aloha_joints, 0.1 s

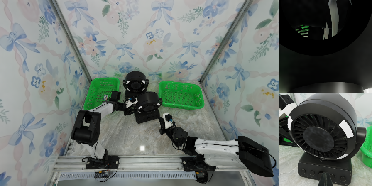R joints 63 65 15 39 34 6, 231 -60 182, 86 47 -16, 48 -88 -2, 0. L joints -11 97 55 -15 53 51, 337 101 129, 16 -86 -49, -98 -19 1, 45. Camera -114 76 882, 63 0 -78, 0 -100 0
[-0.194, 1.687, 0.956, -0.262, 0.933, 0.887, 0.49, 1.105, 1.136, 0.267, 0.688, 0.598, 0.112, 0.00]

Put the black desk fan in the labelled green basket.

[-0.213, 1.683, 0.974, -0.244, 0.922, 0.855, 0.49, 1.105, 1.136, 0.267, 0.688, 0.598, 0.112, 0.00]
